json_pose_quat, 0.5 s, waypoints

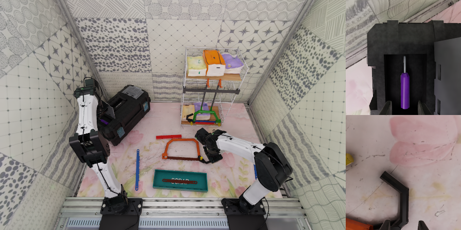R 238 -179 68, 10 -24 -97, -94 -35 -1, 31. L 414 472 232, 23 28 -93, 86 -51 6, 30. Camera -119 62 894, 63 -1 -78, 0 -100 1
{"right": {"position": [0.238, -0.179, 0.068], "rotation": [0.070, 0.815, -0.565, 0.108], "gripper": 0.031}, "left": {"position": [0.414, 0.472, 0.232], "rotation": [0.065, -0.850, -0.492, -0.175], "gripper": 0.030}}

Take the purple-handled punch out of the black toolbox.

{"right": {"rotation": [0.071, 0.816, -0.564, 0.107], "gripper": 0.032}, "left": {"position": [0.421, 0.474, 0.191], "rotation": [0.047, -0.857, -0.495, -0.133]}}
